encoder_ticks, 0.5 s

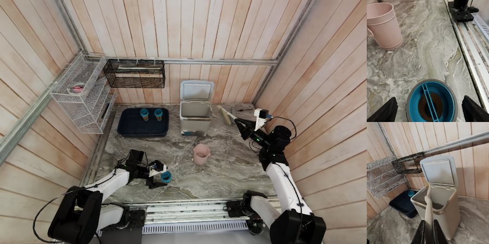R joints -16 55 38 18 -51 18, 326 -263 318, 82 57 0, 54 -78 -32, 9. L joints -18 74 25 -15 59 60, 169 100 80, -5 -88 -47, -100 6 0, 83. Camera -92 52 865, 61 -8 -79, -9 -100 3
1864,2674,2477,2254,1466,2256,9,1843,2890,2334,1880,2719,2734,83

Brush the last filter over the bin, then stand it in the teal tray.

1864,2674,2477,2254,1466,2256,0,1841,2890,2330,1881,2719,2734,84
